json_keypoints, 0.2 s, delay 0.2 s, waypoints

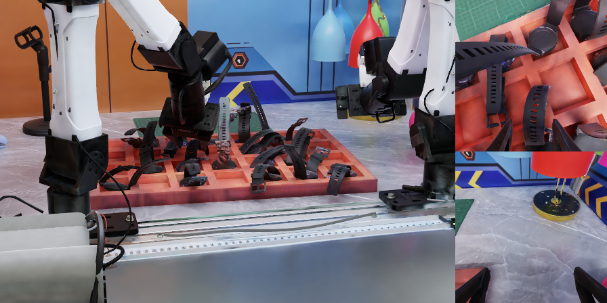R 374 -317 82, 91 -15 -40, -14 -99 4, 96. L 277 69 54, 55 -15 -82, -40 -91 -9, 46. Camera -1071 299 471, 93 -21 -30, -22 -98 0
{"right": {"points": [265.6, -299.8, 129.5, 382.5, -259.7, 79.4, 365.9, -374.8, 83.9]}, "left": {"points": [210.4, 87.7, 152.0, 263.6, 39.1, 50.6, 289.7, 99.2, 56.8]}}

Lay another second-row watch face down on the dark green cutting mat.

{"right": {"points": [265.6, -299.8, 129.6, 382.6, -260.0, 79.5, 365.8, -375.1, 84.1]}, "left": {"points": [211.3, 87.2, 147.5, 264.6, 38.3, 46.3, 290.8, 98.5, 52.5]}}
